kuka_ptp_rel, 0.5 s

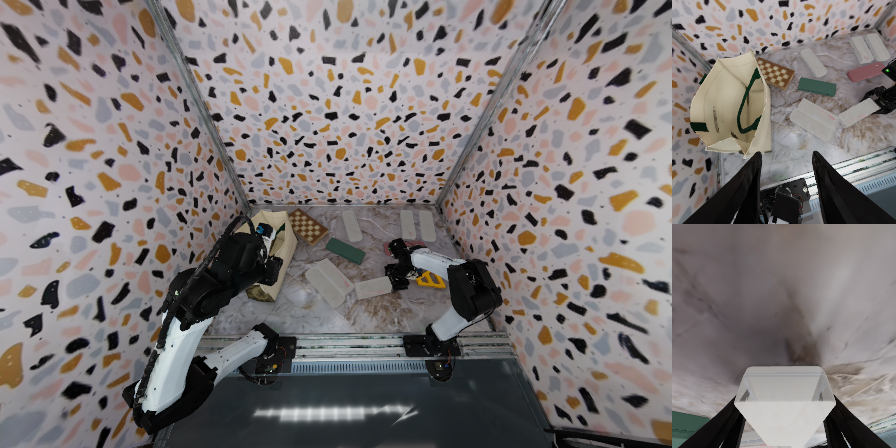R joints 18 96 52 -47 -10 97, 242 -195 16, -5 16 -99, -98 -20 2, 69. L joints -32 55 95 -88 -12 -13, 164 241 364, 69 -18 -70, -25 -97 -1, 49. Camera -131 66 885, 64 -2 -77, -1 -100 1

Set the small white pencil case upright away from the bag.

R: PTP_REL {A1 2.27, A2 1.62, A3 22.10, A4 -19.13, A5 10.44, A6 -4.58}
R: GRIP(64.9)
L: GRIP(49.7)
